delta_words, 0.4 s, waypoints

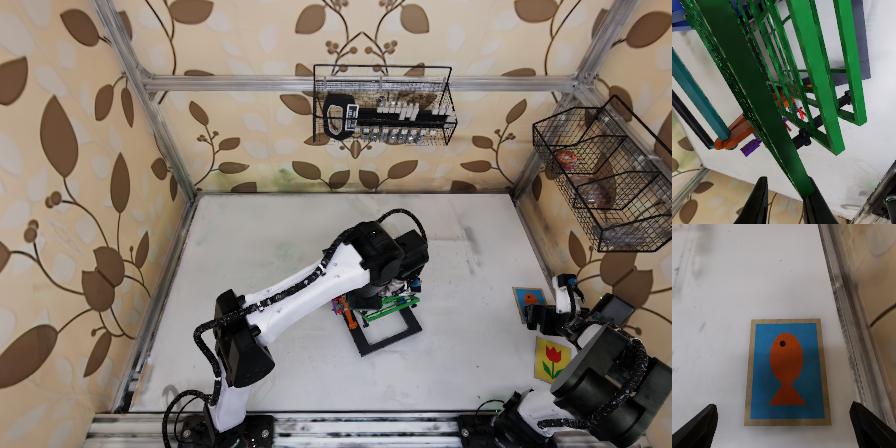R 537 842 398, 5 72 69, 100 1 -8, 93. L 41 672 365, -14 94 31, 0 31 -95, 24. Camera 898, 0 77 63, 100 0 0

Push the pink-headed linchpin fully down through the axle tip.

R down 1 near 1 tipright 1 open 1 L right 24 up 6 away 18 tipaway 5 ccw 1 tipright 6 close 1
